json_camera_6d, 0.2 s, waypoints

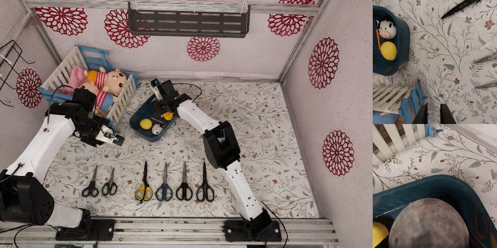R -122 -92 1056, -41 -6 91, 81 -48 34, 66. L -296 52 847, 21 35 91, -40 88 -25, 14. Camera 918, 2 -53 -85
{"right": {"position": [-0.122, -0.092, 1.056], "rotation": [-0.417, -0.876, -0.244, 0.810, -0.480, 0.337], "gripper": 0.066}, "left": {"position": [-0.296, 0.052, 0.847], "rotation": [0.894, 0.309, -0.324, -0.396, 0.885, -0.247], "gripper": 0.014}}

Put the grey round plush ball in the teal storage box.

{"right": {"position": [-0.128, -0.090, 1.064], "rotation": [-0.408, -0.875, -0.259, 0.813, -0.478, 0.333], "gripper": 0.063}, "left": {"position": [-0.296, 0.052, 0.847], "rotation": [0.894, 0.309, -0.324, -0.396, 0.885, -0.246], "gripper": 0.014}}
